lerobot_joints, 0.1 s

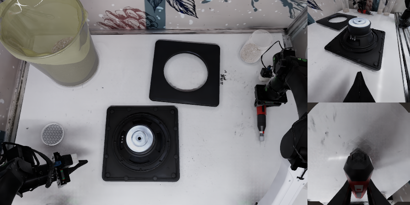R joints -12 136 111 -74 2 -8, 409 -400 21, -15 1 -99, -9 -100 1, 32. L joints 31 80 29 -54 59 107, 186 247 81, 31 -80 -51, -93 -37 2, 0. Camera 147 2 848, 31 1 -95, 0 -100 -1
{"right_j1.pos": -12.1, "right_j2.pos": 136.2, "right_j3.pos": 111.2, "right_j4.pos": -74.0, "right_j5.pos": 1.8, "right_j6.pos": -7.9, "right_grip.pos": 34, "left_j1.pos": 30.7, "left_j2.pos": 79.6, "left_j3.pos": 28.8, "left_j4.pos": -54.5, "left_j5.pos": 59.2, "left_j6.pos": 106.8, "left_grip.pos": 0}

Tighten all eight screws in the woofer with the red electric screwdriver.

{"right_j1.pos": -12.2, "right_j2.pos": 137.5, "right_j3.pos": 111.1, "right_j4.pos": -73.4, "right_j5.pos": 1.6, "right_j6.pos": -7.9, "right_grip.pos": 0, "left_j1.pos": 30.7, "left_j2.pos": 79.6, "left_j3.pos": 28.8, "left_j4.pos": -54.5, "left_j5.pos": 59.2, "left_j6.pos": 106.8, "left_grip.pos": 0}
